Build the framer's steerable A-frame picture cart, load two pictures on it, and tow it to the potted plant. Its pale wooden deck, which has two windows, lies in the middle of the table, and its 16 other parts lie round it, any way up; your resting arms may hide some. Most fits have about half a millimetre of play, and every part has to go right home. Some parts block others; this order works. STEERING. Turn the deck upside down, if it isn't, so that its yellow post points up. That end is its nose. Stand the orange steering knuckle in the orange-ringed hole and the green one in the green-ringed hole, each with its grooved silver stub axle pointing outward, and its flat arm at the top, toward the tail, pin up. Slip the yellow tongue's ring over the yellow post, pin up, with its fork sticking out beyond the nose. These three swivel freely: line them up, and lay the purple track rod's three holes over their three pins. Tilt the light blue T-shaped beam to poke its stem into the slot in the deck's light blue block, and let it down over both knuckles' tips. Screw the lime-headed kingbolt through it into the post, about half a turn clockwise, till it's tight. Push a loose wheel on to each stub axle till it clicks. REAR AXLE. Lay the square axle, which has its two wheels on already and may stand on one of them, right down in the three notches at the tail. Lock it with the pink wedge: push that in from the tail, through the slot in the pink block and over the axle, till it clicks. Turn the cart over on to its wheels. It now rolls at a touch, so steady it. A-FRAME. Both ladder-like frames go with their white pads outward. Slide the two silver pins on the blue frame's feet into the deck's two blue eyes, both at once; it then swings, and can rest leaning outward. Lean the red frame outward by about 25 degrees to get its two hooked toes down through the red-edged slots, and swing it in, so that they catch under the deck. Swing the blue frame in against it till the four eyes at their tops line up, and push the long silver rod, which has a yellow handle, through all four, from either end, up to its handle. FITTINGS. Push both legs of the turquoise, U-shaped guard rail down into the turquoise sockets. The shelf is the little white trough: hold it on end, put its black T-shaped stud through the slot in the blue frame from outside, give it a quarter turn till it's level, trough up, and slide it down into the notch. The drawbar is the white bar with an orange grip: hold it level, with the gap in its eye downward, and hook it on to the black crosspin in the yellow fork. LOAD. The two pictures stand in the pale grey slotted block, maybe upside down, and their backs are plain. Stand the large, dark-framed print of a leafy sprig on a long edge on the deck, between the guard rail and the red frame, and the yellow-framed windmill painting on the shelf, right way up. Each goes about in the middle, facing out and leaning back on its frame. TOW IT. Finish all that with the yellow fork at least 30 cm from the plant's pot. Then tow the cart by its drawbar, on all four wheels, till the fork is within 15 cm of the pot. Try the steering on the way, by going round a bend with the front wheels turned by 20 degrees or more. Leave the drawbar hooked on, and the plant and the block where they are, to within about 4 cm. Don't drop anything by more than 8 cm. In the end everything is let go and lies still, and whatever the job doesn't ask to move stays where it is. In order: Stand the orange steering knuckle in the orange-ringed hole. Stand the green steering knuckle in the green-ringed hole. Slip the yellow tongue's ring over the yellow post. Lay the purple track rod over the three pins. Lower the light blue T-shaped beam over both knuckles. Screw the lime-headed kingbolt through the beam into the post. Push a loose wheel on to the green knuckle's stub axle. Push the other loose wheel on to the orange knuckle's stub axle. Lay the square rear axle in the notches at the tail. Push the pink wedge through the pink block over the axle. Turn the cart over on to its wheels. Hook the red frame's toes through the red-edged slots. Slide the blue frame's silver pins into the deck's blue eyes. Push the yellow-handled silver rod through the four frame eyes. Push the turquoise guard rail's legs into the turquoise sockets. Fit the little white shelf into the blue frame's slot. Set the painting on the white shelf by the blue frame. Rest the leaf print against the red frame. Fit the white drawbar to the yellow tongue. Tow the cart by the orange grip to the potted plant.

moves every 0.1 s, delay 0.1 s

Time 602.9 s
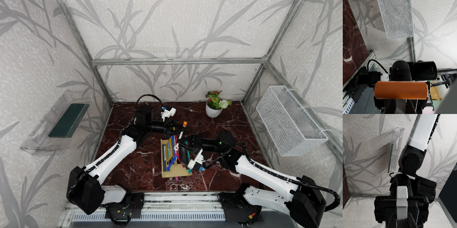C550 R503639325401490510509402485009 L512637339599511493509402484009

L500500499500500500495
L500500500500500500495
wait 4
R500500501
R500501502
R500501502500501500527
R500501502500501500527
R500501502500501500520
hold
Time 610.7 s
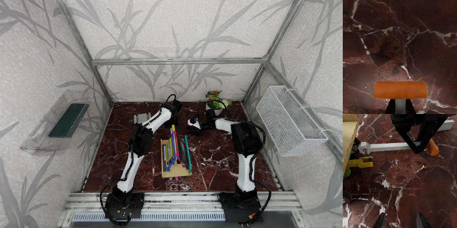C550 R524708383414551506506498600034 L494708392497597522599499513010

L504513500499503501491
L504513500499503501491
L504512500499503501491
L504512499
L503512499
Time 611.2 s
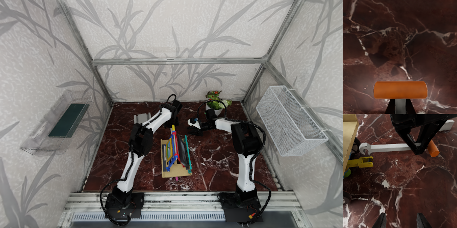C550 R524708383414551506506498600034 L494709392498597523599500512010

L503513500
L502513499
L502510500
L501507500
L502506501
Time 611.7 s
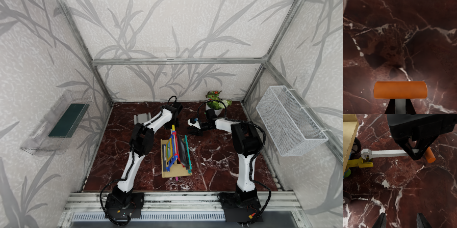C550 R524708383414551506506498600034 L495712392497598521599501511010

L501507500
L502506501
L501506501
L501506501
L501507500
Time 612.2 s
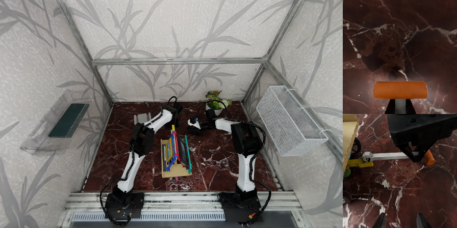C550 R524708383414551506506498600034 L495714392497598522599500510010

L501507500
L501507500
L501507500
L501508500
L501506500
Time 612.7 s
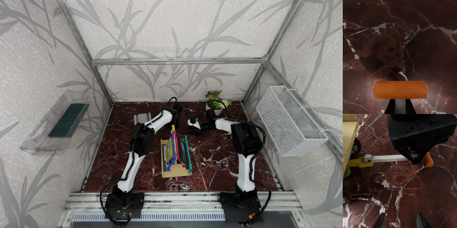C550 R524708383414551506506498600034 L495715392497598522599500510010

L501505501
L501503500
L501503500
L501502500
L501502500
L501502500
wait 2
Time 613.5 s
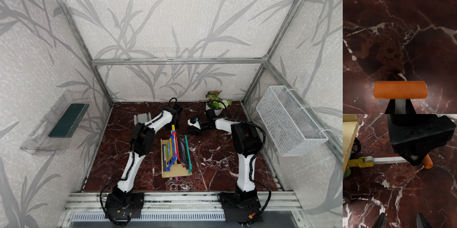C550 R524708383414551506506498600034 L495717392497598522599500510010

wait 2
L500504500496500500491
L499506499492500499491
L499509498489500498491
L499510496487499498491
L498508496489498498515
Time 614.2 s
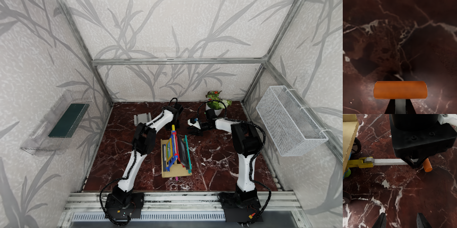C550 R524708383414551506506499600034 L496718391497599516600501508010

L498505497493498498515
L498501497496498498513
L497495498498498498500
L497495499498498498500
L497495499498498498500
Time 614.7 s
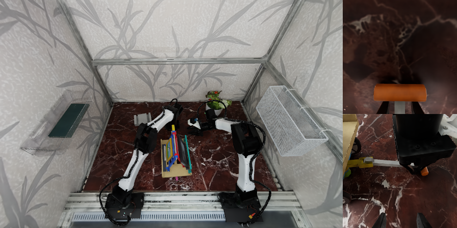C550 R524708383414551506506499600034 L496721391498599510600501508023

L497495499
L498495500
L500485502
L501475504
L499467505
